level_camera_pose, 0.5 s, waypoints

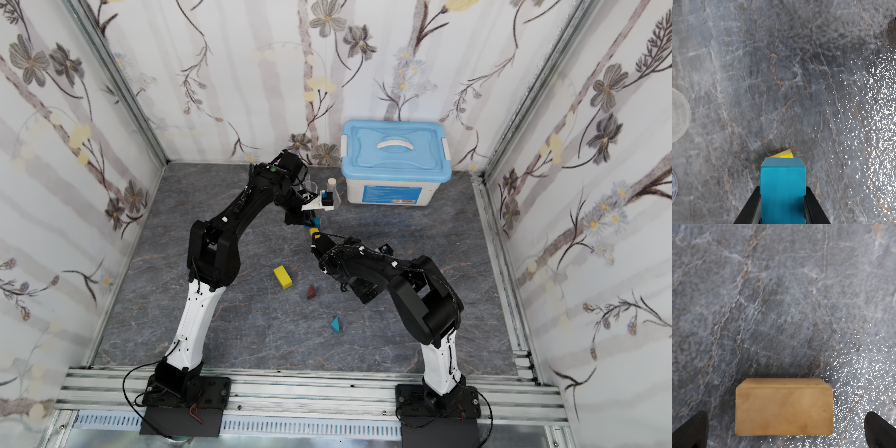R 110 934 416, 43 87 26, 53 -1 -85, 94. L -53 889 584, 50 87 0, -3 1 -100, 24. Camera 974, 2 84 54, 100 -2 0
R528733354543587526553499415094 L487722396550587500497501400024

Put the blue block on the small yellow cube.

R529737356543587526554499416094 L488731396549587497497498400013
